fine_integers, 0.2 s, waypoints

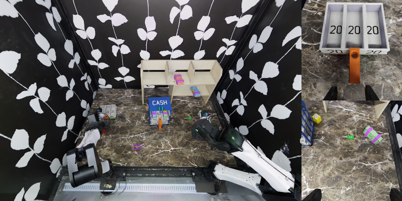R 188 -237 246, 67 -13 -73, -1 -99 17, 93. L 320 396 77, 67 10 -73, 14 -99 0, 38. Camera -134 55 883, 64 0 -77, 1 -100 1
18832,-23738,24606,27814,822,10771,9340,31981,39648,7728,-28689,-2035,-11290,3810

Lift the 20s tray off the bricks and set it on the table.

18842,-23760,24610,27790,814,10780,9340,32318,39721,8046,-28523,-1918,-11640,3806
